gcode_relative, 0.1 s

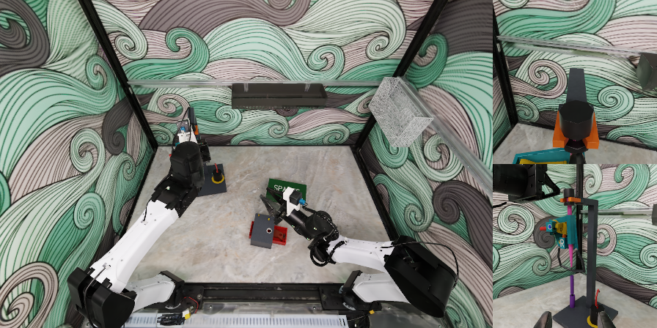R 256 -13 274, 60 76 25, 79 -62 0, 33. L 387 230 406, 98 21 -7, 21 -98 5, 0. Camera -123 49 879, 64 1 -77, 0 -100 0

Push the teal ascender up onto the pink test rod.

T1 G91 G1 X0.0 Y0.0 Z0.0 A0.0 B0.0 C0.0 S33.7
T2 G91 G1 X0.1 Y0.0 Z-0.5
